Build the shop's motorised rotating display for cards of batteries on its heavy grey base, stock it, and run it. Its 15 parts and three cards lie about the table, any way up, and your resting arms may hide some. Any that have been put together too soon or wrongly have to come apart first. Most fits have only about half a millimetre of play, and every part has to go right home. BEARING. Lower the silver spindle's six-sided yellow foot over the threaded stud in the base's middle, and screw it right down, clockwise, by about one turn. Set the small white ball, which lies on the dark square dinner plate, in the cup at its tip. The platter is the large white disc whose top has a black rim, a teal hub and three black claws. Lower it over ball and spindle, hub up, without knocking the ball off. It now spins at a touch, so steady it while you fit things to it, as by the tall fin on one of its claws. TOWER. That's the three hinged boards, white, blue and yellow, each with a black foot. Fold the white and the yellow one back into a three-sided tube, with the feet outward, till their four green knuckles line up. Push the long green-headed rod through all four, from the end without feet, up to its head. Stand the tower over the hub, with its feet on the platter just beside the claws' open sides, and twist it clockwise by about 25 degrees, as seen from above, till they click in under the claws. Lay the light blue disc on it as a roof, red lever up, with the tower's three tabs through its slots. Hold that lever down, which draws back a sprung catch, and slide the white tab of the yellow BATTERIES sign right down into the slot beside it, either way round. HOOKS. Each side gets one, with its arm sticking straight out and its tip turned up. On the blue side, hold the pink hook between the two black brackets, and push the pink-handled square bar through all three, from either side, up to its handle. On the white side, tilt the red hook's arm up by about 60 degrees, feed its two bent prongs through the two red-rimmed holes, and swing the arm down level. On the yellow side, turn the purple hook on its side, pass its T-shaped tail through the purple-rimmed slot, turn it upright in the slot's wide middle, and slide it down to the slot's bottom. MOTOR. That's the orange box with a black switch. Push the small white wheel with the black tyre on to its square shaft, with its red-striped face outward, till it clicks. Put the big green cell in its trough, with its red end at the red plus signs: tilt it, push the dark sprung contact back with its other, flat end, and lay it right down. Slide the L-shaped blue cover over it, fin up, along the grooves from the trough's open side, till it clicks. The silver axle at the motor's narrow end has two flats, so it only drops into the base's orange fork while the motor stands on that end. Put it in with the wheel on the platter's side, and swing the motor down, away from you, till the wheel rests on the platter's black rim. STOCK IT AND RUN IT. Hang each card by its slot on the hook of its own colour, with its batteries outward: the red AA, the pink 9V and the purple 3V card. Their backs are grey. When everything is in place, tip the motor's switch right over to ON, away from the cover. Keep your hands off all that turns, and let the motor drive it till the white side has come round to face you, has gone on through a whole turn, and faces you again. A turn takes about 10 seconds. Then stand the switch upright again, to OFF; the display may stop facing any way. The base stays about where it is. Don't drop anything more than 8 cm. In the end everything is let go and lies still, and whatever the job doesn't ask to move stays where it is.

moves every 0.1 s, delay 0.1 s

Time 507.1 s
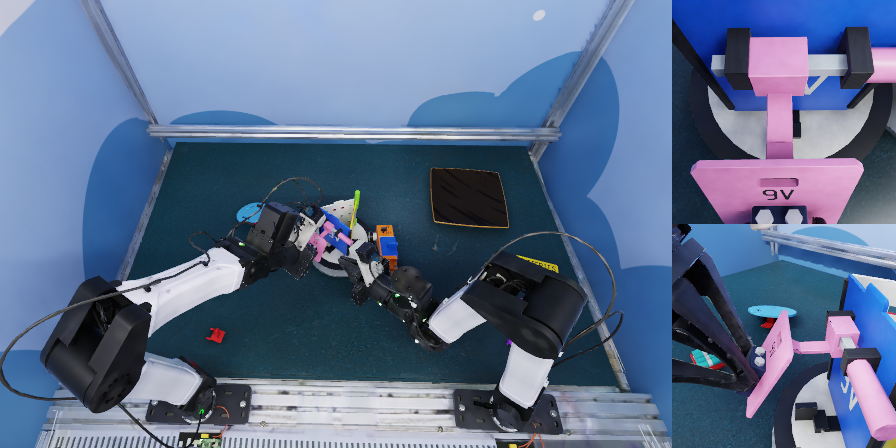C554 R500682356429517568569501572000 L484686364542577548575501433021

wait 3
L501501501
L501501501
L501502501
L501501501
L501501502
L501502502
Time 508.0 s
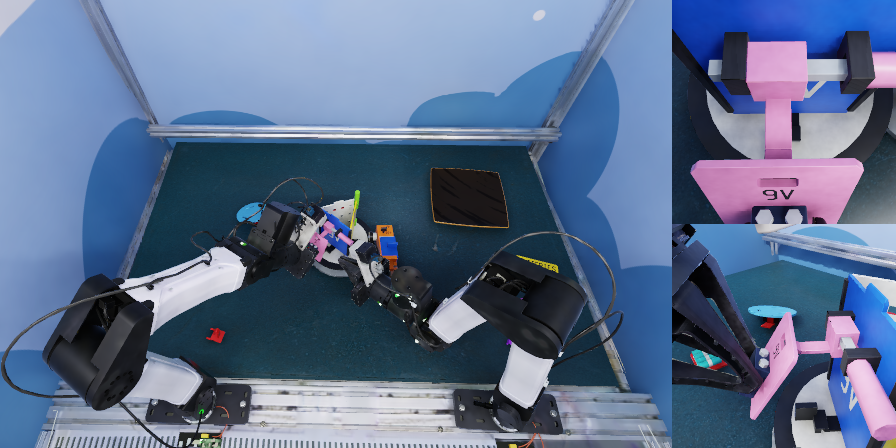C554 R500682356429517568569501572000 L484686365542577548575501433021

L501501501
hold
hold
hold
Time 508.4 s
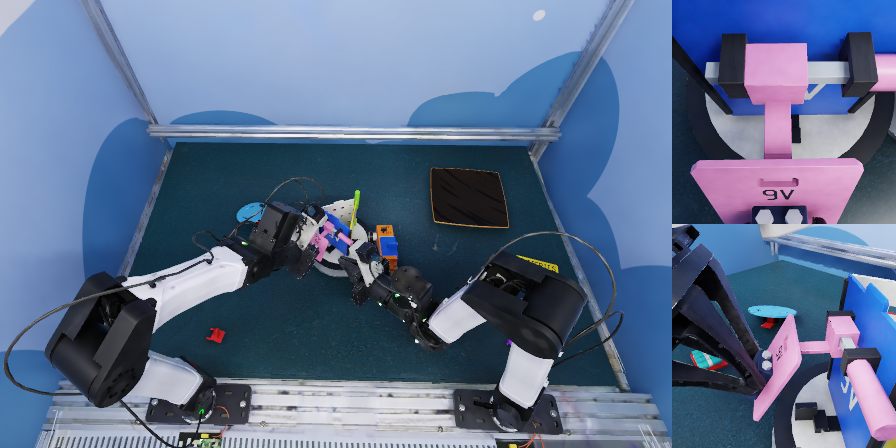C554 R500682356429517568569501572000 L484687365542577548575501433021

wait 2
L500500501
L499501502501500500490
L500501503503500498490
L499502504504500497490
L499505503505500496490
L499508501505500496490
L500508501506500495490
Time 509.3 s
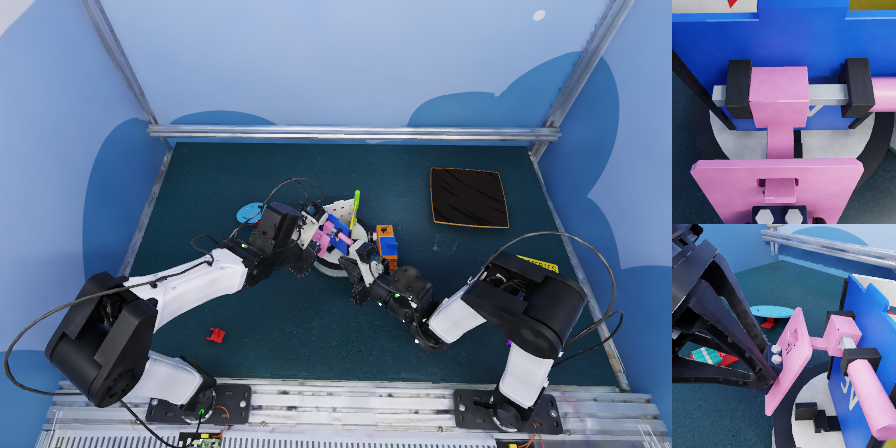C554 R500682356429517568569501572000 L485686367545573552575502433021

L500506502507500494490
L501505503508500494490
L501504503508500493490
L502503504508500493490
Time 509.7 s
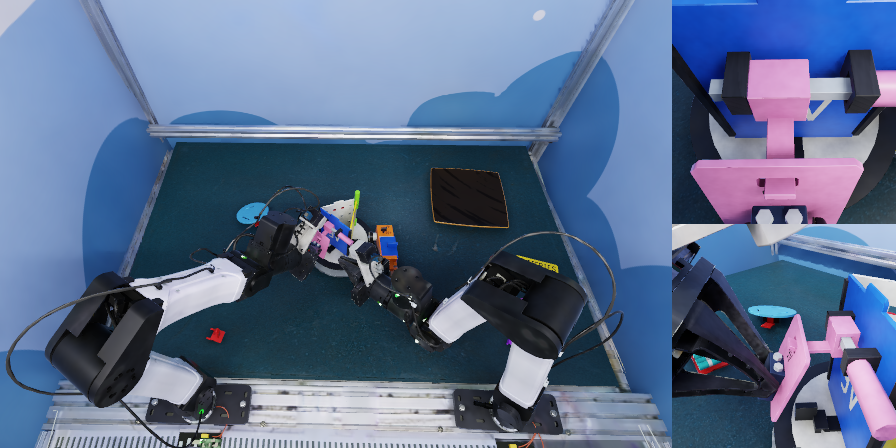C554 R500682356429517568569501572000 L486688367548567557575503434021

L502503504507501493490
L503503504507501493490
L503502504508501492490
L503503504508501492490
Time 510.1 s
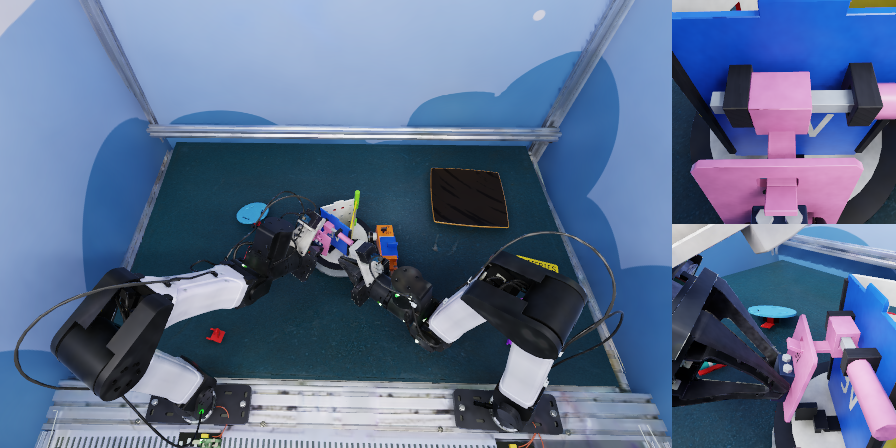C554 R500682356429517568569501572000 L487688369552560561575503434021

L503502504509501491490
L503500505510501491490
L502500504510501490490
L502500504510501491490
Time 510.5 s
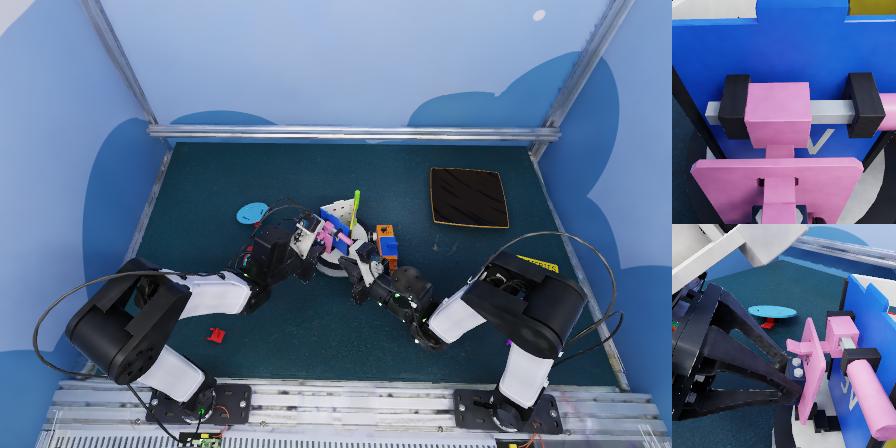C554 R500682356429517568569501572000 L489689371556550566575503434021

L501500503510501491490
L500500501508501493490
L499499500506501494490
L498499498503501496490
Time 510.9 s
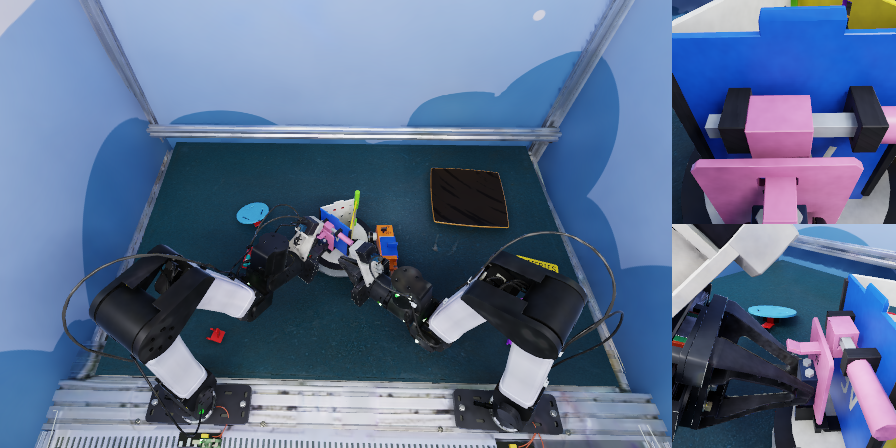C554 R500682356429517568569501572000 L490689372560540570575503434021

L497499498502501498490
L497501496
L496504496
L497504496
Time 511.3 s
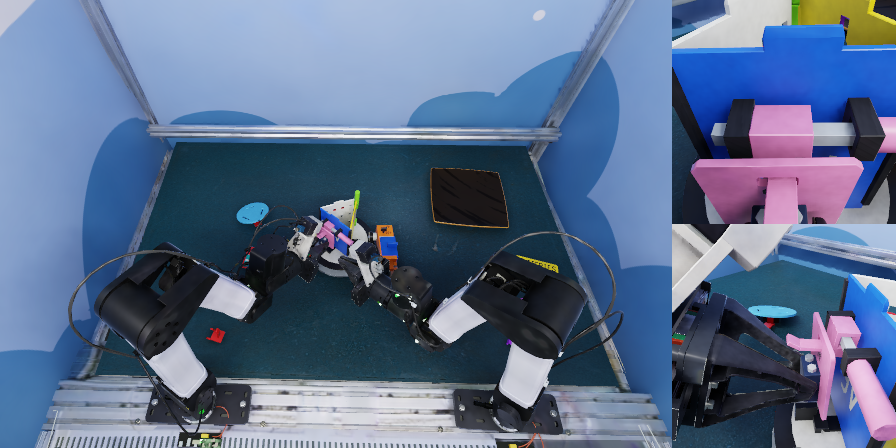C554 R500682356429517568569501572000 L490688372561536571575503434021

L498503498
L499502499
hold
L500502499
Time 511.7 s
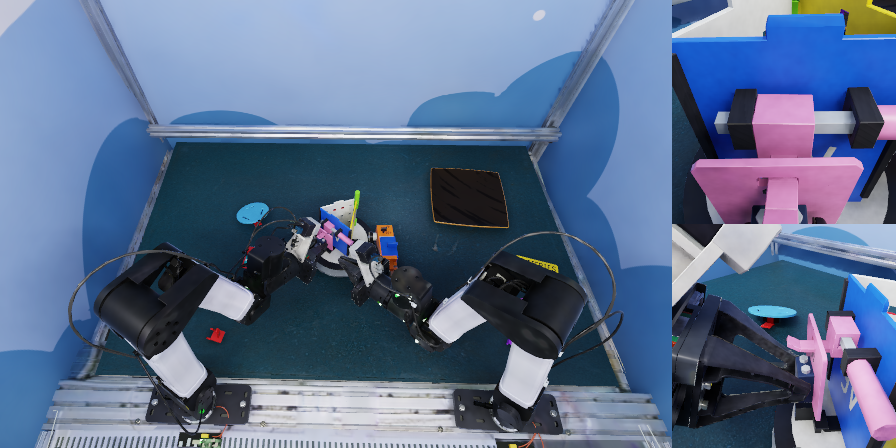C554 R500682356429517568569501572000 L489689372561536570575502434021

L500502499
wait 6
L499500500500500500514
L499500500500500500507
L500500500500500500513
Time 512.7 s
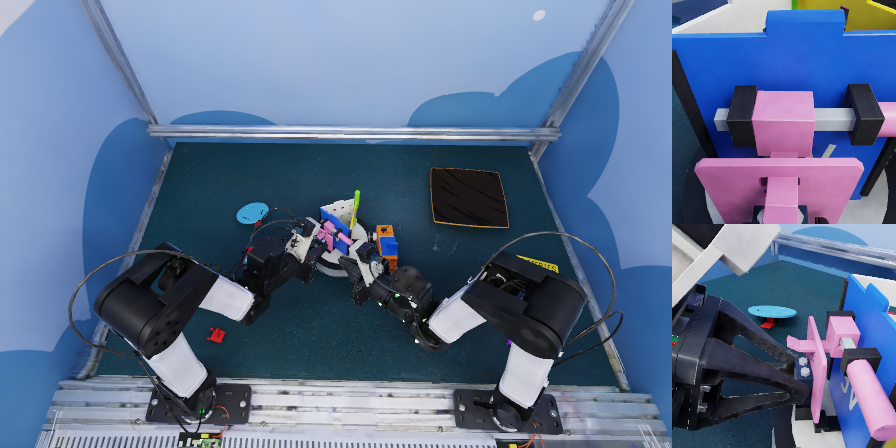C554 R500682356429517568569501572000 L489689372561536570575502434027

L500499500500500500506
L500499500500500500505
hold
L498498498
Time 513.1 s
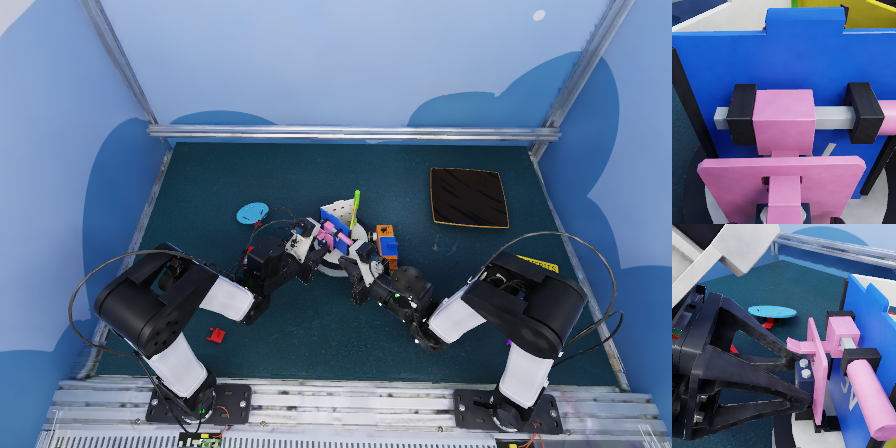C554 R500682356429517568569501572000 L489689372561536570575502434036

L496497496
L491495490
L488490487
L491489489
L492489491
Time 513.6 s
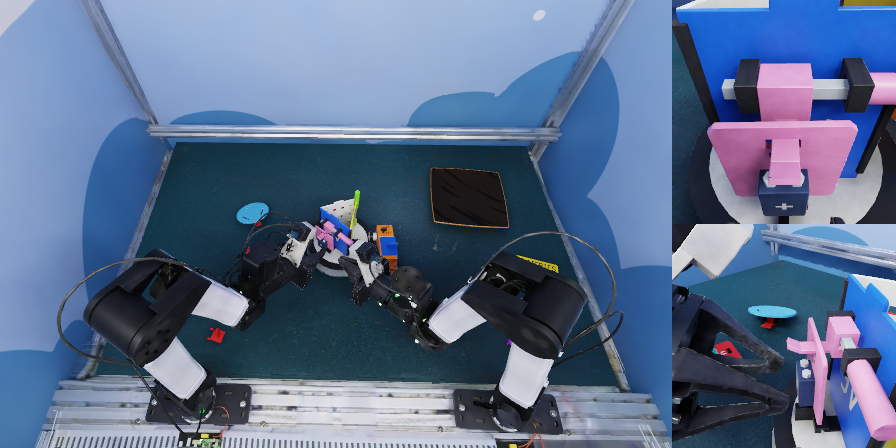C554 R500682356429517568569501572000 L486689369561537570575502434036

L493493491
L492494490
L493494491
L494495492
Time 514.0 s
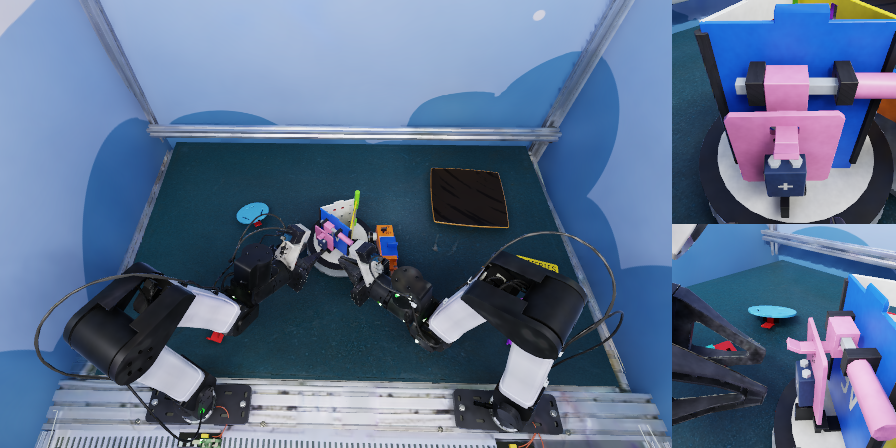C554 R500682356429517568569501572000 L484686366561536570575502434036

L496496494
L496496494
L495496494
L495496494
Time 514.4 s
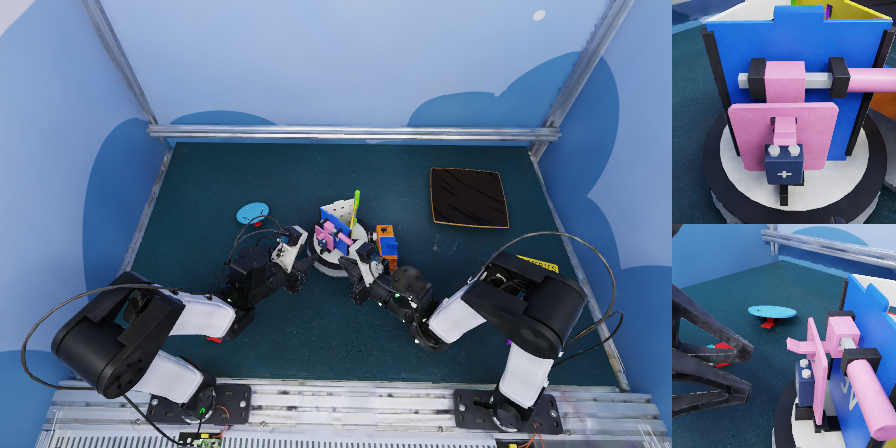C554 R500682356429517568569501572000 L483686364561536570575502434036

L496497496
L498497498
L499498499
L500497499
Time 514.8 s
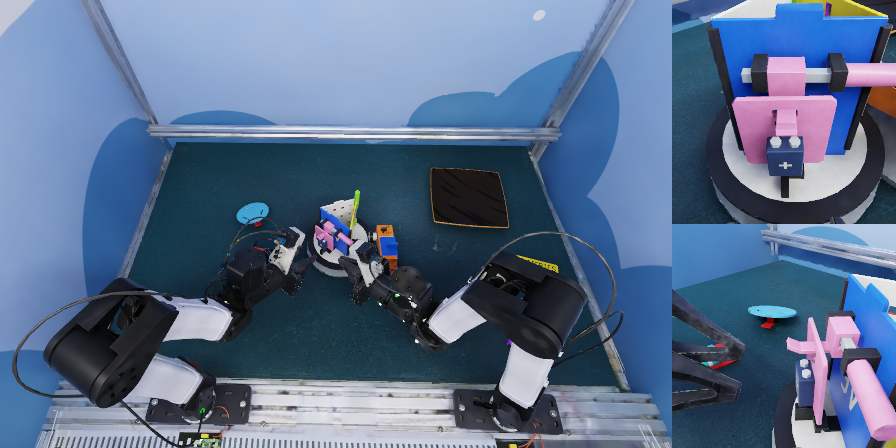C554 R500682356429517568569501572000 L482685363561537570575502434036

L500497499
L499497499
L500497499
hold
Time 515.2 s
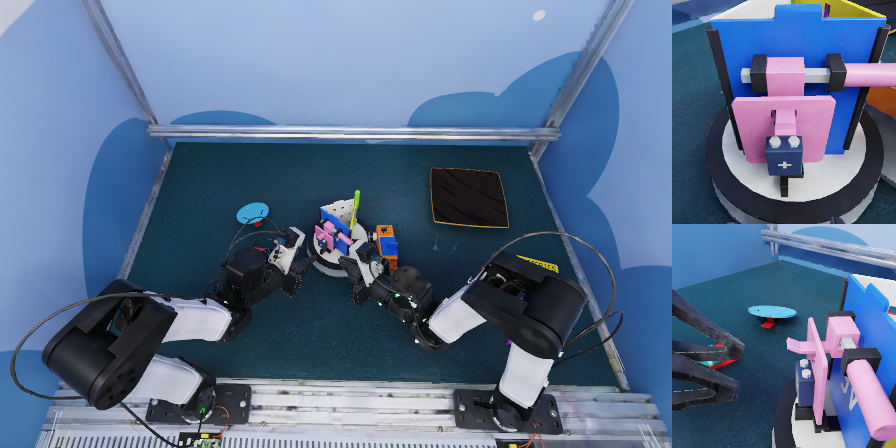C554 R500682356429517568569501572000 L482685363561537570575502434036

hold
hold
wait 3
R507501500498500497514 L501492498500500501500
R514503499496500494506 L501485495499500501500
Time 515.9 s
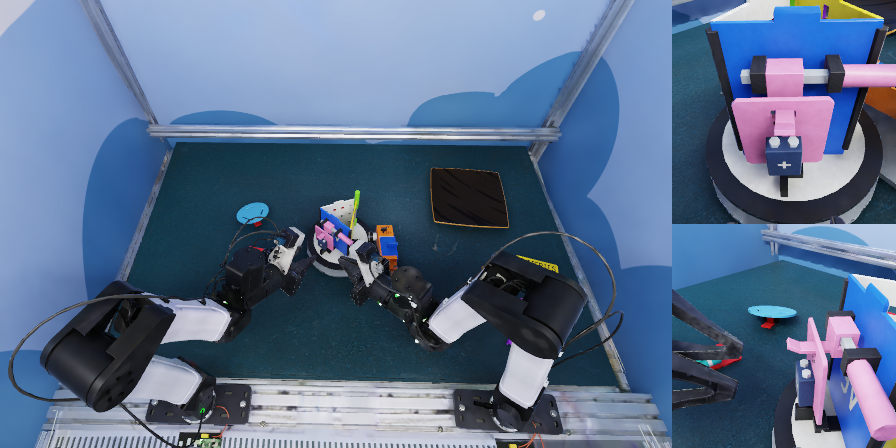C554 R500682356429518568569501572001 L481685363561537570575502434036

R532507494490499486505 L505468496496499503500
R548514489484498478500 L508457499493498505500
R563523485477497470507 L520454512488497508495
R571536480471495463506 L525465522483495510495
